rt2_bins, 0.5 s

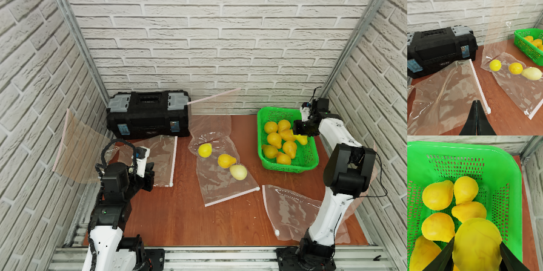R 521 -401 126, 54 -4 -84, -7 -100 0, 52. L 266 252 228, 86 -31 -41, -34 -94 -1, 0. Camera -127 67 883, 63 -1 -78, -1 -100 0

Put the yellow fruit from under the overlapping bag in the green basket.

0 128 128 128 128 128 128 121 128 128 128 128 128 128 255
